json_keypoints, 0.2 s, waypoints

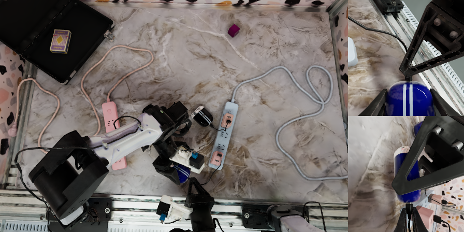R 93 -46 70, 82 17 -55, 57 -11 81, 8. L 117 -12 59, -68 -46 -57, -73 54 42, 57. Camera 132 8 769, 23 2 -97, 4 -100 -1
{"right": {"points": [-5.1, -66.3, 136.4, 85.1, -44.2, 59.2, 100.9, -47.1, 81.7]}, "left": {"points": [198.5, 43.2, 128.4, 89.5, 8.4, 75.7, 145.3, -32.8, 43.2]}}

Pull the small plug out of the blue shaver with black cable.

{"right": {"points": [-10.3, -75.9, 138.0, 82.5, -54.6, 64.3, 93.8, -56.4, 80.7]}, "left": {"points": [207.7, 62.2, 121.2, 105.1, 24.1, 63.5, 149.3, -7.9, 37.6]}}
